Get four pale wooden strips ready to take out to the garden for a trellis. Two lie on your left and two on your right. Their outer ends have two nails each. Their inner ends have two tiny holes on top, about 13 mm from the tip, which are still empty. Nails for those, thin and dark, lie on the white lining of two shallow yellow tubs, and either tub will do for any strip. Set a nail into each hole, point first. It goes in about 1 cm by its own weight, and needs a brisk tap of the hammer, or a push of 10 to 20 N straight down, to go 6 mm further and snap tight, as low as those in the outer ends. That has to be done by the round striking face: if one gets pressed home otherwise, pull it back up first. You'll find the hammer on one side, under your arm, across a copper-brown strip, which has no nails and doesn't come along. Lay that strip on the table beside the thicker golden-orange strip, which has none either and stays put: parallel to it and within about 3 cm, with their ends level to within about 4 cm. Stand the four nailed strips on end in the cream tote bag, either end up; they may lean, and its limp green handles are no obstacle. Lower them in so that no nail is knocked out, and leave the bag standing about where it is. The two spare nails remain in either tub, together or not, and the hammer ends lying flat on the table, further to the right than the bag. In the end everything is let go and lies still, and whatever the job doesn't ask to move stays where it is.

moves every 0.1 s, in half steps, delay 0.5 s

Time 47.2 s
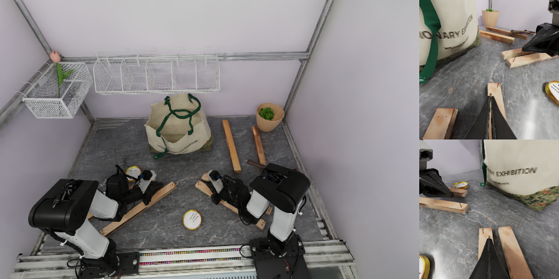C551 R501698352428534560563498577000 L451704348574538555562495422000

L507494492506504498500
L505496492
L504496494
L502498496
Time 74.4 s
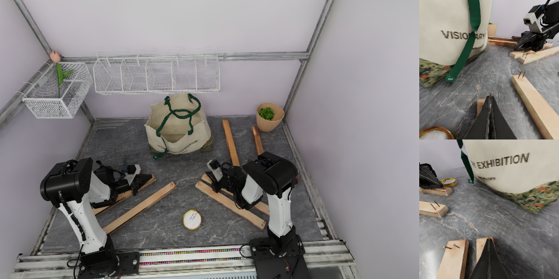C551 R501704367429537559563498577000 L436707361582524551553499415000

L498510500
L498510500494500500500
L498510500494500500500
L500510500
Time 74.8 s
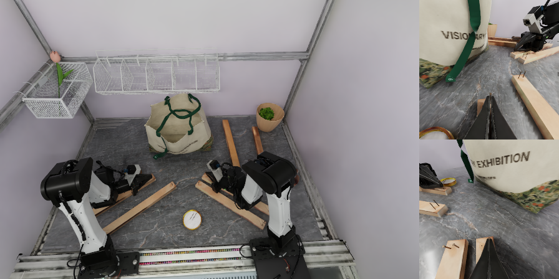C551 R501704367429537560563498577000 L436707361583523551553500415000

L500510500
L498510500
L498510500
L496506500
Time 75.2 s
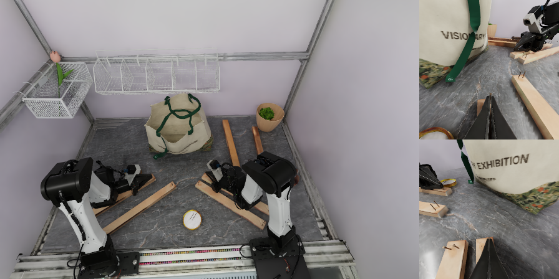C551 R501703367428536560563498577000 L436707361583523551553499415000

L496500500
L494496500
L496490500
L496490500
L496490500
L496490500
L496490500
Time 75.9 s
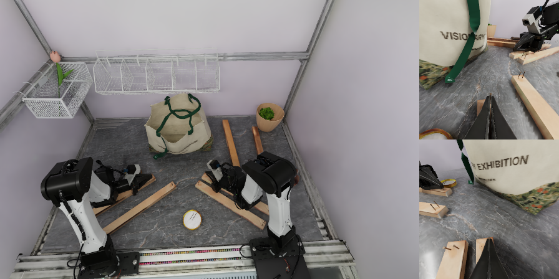C551 R501703367428536560564498577000 L437707361583523550552499414000

L498496500
L498502500
L498506502
L500510502
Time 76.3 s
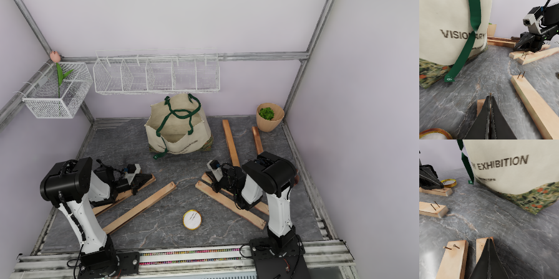C551 R501703367428536560563498577000 L436707361583524550552497415000

L500510500
L500508500
L500508500
L500510500
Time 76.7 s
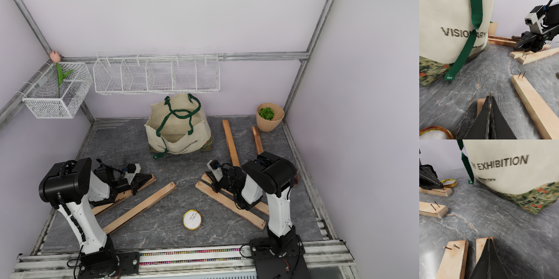C551 R501703367428536560563498577000 L436707361583525550553496415000

L500510500
L500510500
L500510500
L500510500
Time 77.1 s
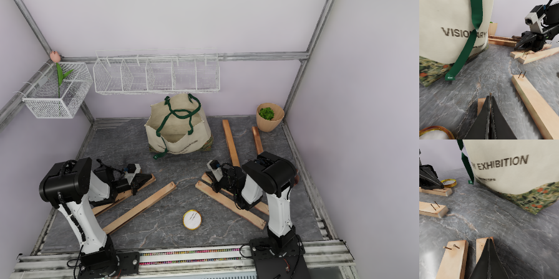C551 R501703367428536560563498577000 L436707361583525550553496415000

L500510500
L500510500
L498510500
L500510500
L500510500
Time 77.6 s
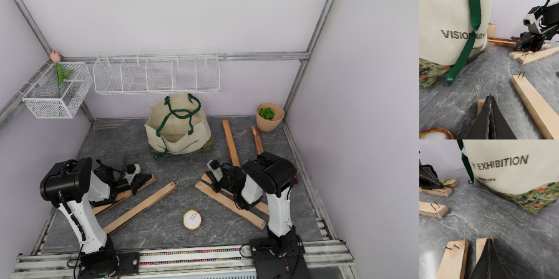C551 R501703367428536560563498577000 L436707361583523550552498414000

L500510500
L500510500494498504500
L500510500494498506500
L500510500494498506500
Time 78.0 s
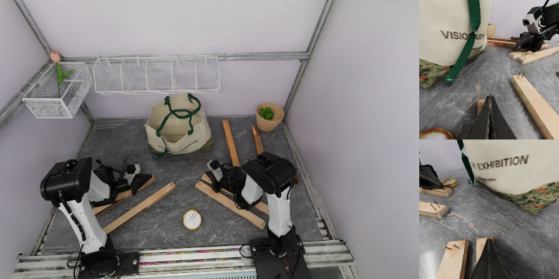C551 R501703367428536560563498577000 L436707361584523550551498414000

L500508502491496507500
L498508502491496509500
L498508502491496509500
L498508504491496509500
L500504502491496509500
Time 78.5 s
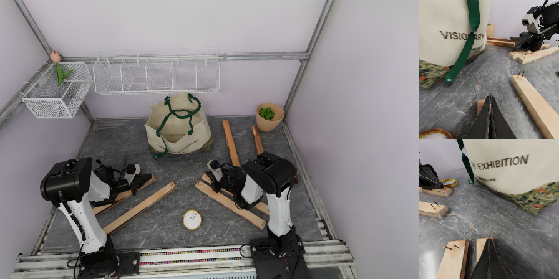C551 R501703367428536560563498577000 L436707361584523549551499414000

L500504502493496510500
L500502502493496508500
hold
hold
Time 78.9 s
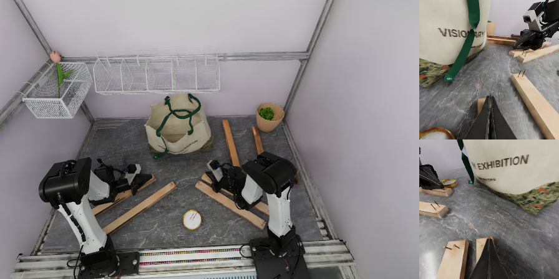C551 R501703367428536560563498577000 L436707361583526549551499414000

hold
hold
hold
L500496500
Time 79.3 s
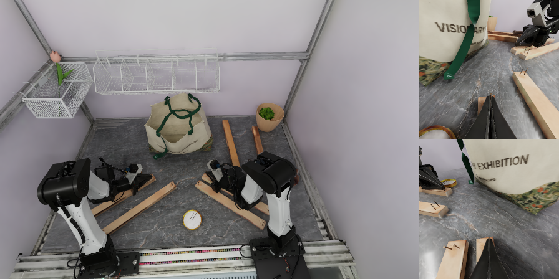C551 R501703367428536560563498577000 L436708361581531550552499415000

L500496500
L500496500
L502496500
L502496500
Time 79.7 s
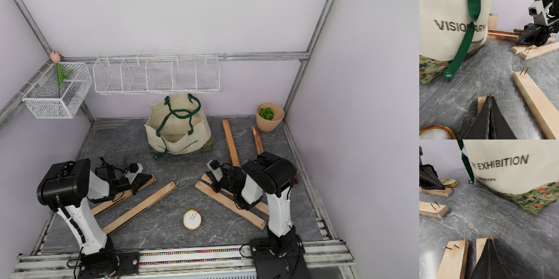C551 R501703367428536560563498577000 L436709361581532550553498415000

L502496500
L500496502
L500496500
L500496500
R500498502502500502514 L502496500502502498514
R500498500502500502508 L502496500502502498508
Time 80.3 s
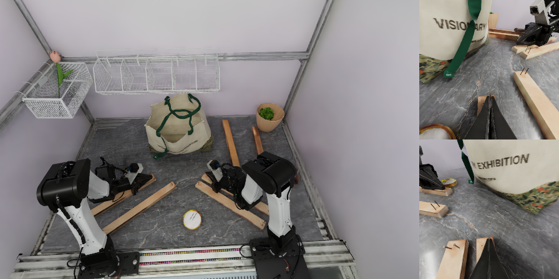C551 R501704367428536560563498577000 L436709361580533550553498416000

R500496502 L502496500502502498505
R498488504
R496484506
R498486506
R498488506
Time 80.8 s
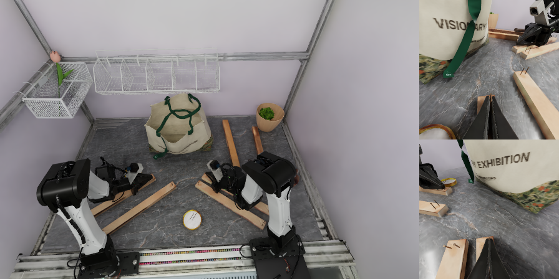C551 R502704367429537559563498577006 L436709361580533550553497415007

R498490504
R498494504 L500498500
R504490498 L494494498
R511488493 L488490493
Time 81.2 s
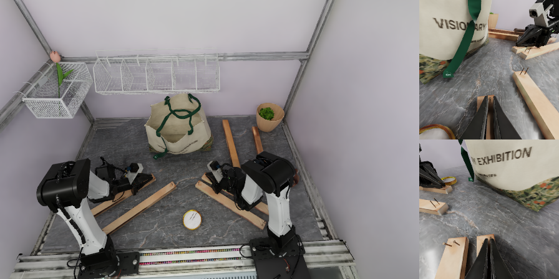C551 R502705366428537559563499577007 L436709361580533550553497415007

R511466485500496496505 L482470493498498500506
R510446479503492490505 L478448492494494500506
R500448472506482478500 L478448498484484501500
R495480462503474464500 L478460504476476502500
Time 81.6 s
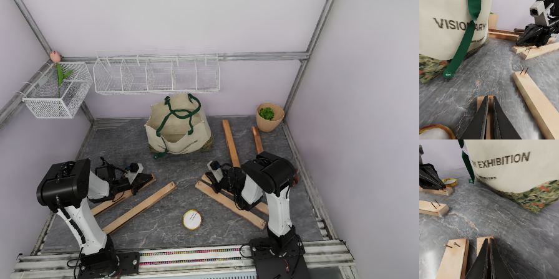C551 R501704367428536559563498577007 L436709361580533550553497415007

R493526451498468450500 L475486506464468501500
R492540447496464444500 L473500508456462501500
R490538443498462444500 L473502508454460501500
R490528443502460444500 L473502510454458503500
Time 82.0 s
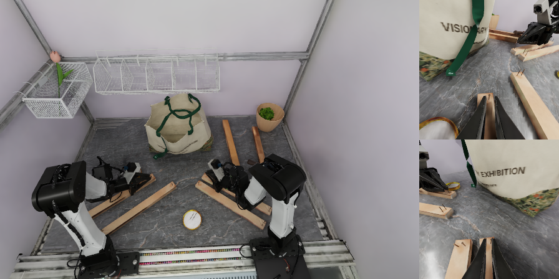C551 R502696365427533559562496579011 L434705359580533550555494416012

R490526441502460444500 L471502510456458503500
R494524441502460444500 L471500512456458503500
R498524444504462444500 L471498512456458503500
R502524446504462444500 L471498512456458503500
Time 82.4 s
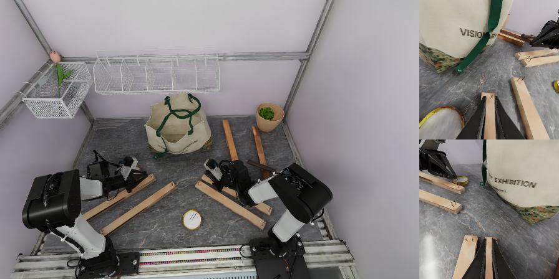C551 R500693361426544551549484585011 L431701359573541554565483426012

R504524446506464444500 L471498512458458505500
R504520448506464446500 L471500508458458505500
R506518448508464446500 L469500508458458505500
R509518451508464446500 L470500506458458505500
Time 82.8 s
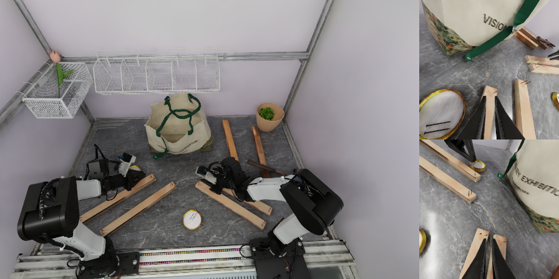C551 R496693354429559538527473592011 L429701359563554556577468445012

R509522451508464444500 L470500506458458505500
R513526451506464442500 L470500504458458505500
R515530451506464440500 L470504502456458505500
R517528451506464440500 L470508500456458505500
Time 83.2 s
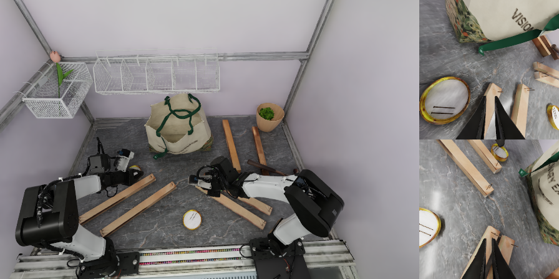C551 R492695348436571530506467594011 L426701360554564554584459465012

R517528451506464442500 L470516498454458505500
R519526453506464442500 L470520494452458505500
R521526453506464442500 L470520494452458505500
R523524454506462440500 L472516494452458505500
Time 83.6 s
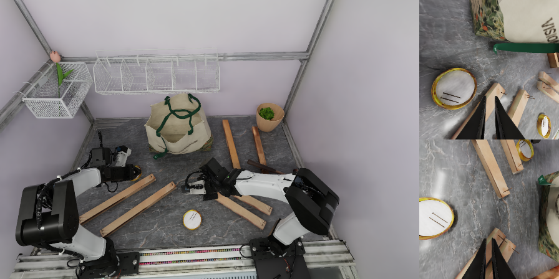C551 R488695341449583523479462590011 L423700362542576548589455492012

R523522456508462440500 L472516492452460505500
R525522456508462440500 L473516490452460505500
R527522456508462440500 L473518486452460505500
R529520458508462440500 L473520484451460507500
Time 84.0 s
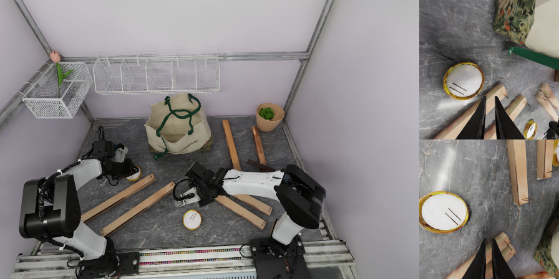C551 R485697334465592519456466583011 L420700363534586539588456518012

R533516464508468446500 L475518484449460506500
R534514470505472452500 L475518484449460506500
R536510476505476456500 L475518484450460504500
R534508478505478458500 L475518478450462504500
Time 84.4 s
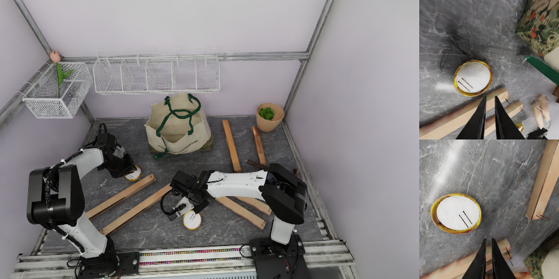C551 R482700327482597518435474572011 L418701364528592526582463543012

R531512480505480462500 L476518476448462504500
R533516482502482466500 L476518474449462506500
R535514488502486470500 L478514472460472505500
R533510490502488474500 L480514469468478506500
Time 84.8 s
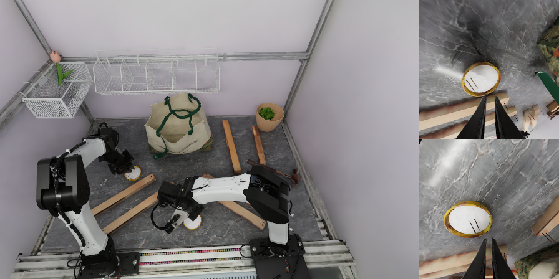C551 R480703322496598520422484560011 L415703366525596512572474564012

R529506492502490478500 L482514471474484506500
R527506490502490478500 L481518479477488506500
R527508490500490478500 L481522483477488506500
R527508490500488476500 L481524483480490505500
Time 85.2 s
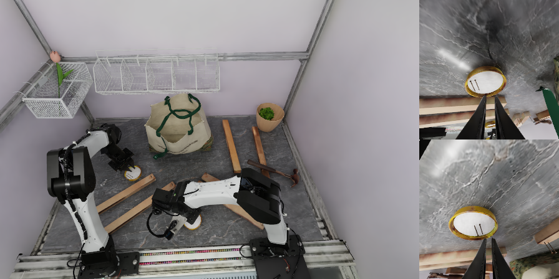C551 R480705319504597522417491554011 L414705367525597497560487579012

R529506492500490478500 L483516483484492505500
R529502492501492480500 L483508483486494505500
R530500494501492482500 L487504483488496505500
R530500494499492482500 L487504485490498505500
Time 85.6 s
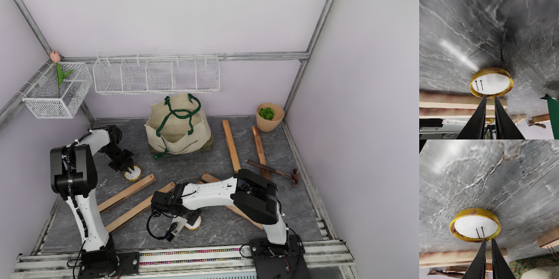C551 R480707319507597523415493553011 L413706366525596490554494584012

R530500494499494482500 L487506483490498505500
R528500494499494482500 L487506483490500505500
R523500494499496486500 L487504485490500505500
R516498497499498490500 L491504489494500504500
